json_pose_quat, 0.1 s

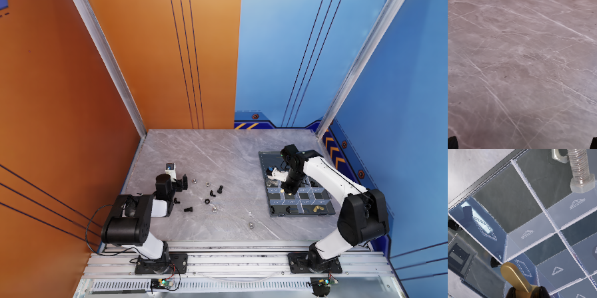R 274 -235 111, 4 -3 -100, 82 -57 4, 19. L 377 305 70, 90 1 -44, -1 -100 -5, 95. Camera -123 56 875, 65 0 -76, 0 -100 0
{"right": {"position": [0.274, -0.235, 0.111], "rotation": [0.020, 0.885, 0.465, 0.009], "gripper": 0.019}, "left": {"position": [0.377, 0.305, 0.070], "rotation": [0.018, -0.849, 0.015, -0.528], "gripper": 0.095}}

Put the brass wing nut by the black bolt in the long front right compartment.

{"right": {"position": [0.256, -0.264, 0.116], "rotation": [0.010, 0.837, 0.548, 0.012], "gripper": 0.000}}
